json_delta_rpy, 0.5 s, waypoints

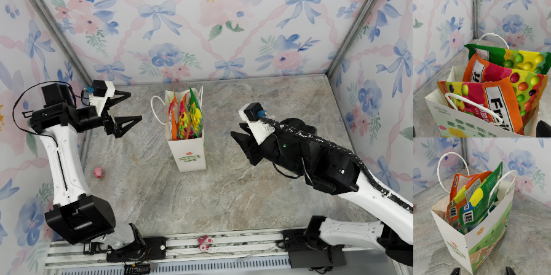R 228 -42 398, 69 62 -38, 67 -74 1, 34. L 338 252 381, 41 -88 -22, -91 -42 1, 92. Camera -103 46 970, 49 0 -87, -5 -100 -2

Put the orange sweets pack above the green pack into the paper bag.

{"right": {"rotation": {"roll": -0.1, "pitch": 0.1, "yaw": 0.0}}, "left": {"position": {"x": 4.8, "y": 3.4, "z": -2.1}, "rotation": {"roll": -0.2, "pitch": 0.3, "yaw": 0.9}, "grip": 1.00}}
